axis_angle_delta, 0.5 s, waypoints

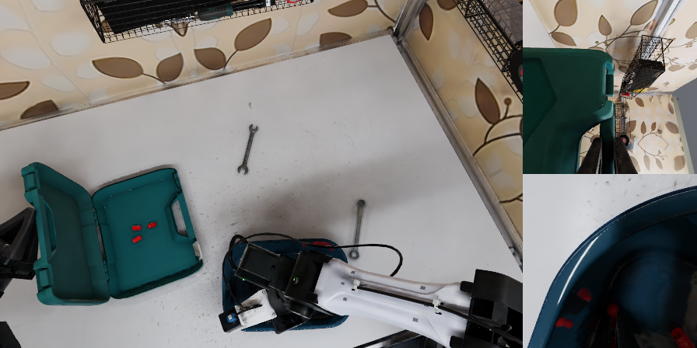R 160 -16 18, -16 33 -93, 98 12 -13, 6. L 406 310 214, 73 -68 5, 0 7 100, 14. Camera 159 -4 768, 35 -10 -93, -29 -96 0

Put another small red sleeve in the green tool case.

right position: 3.7 3.1 9.8; rotation: 0.41 -0.91 0.03 16.4; gripper: 0.0
left position: 0.0 0.0 0.0; rotation: 0.57 -0.79 -0.23 0.1; gripper: 0.0
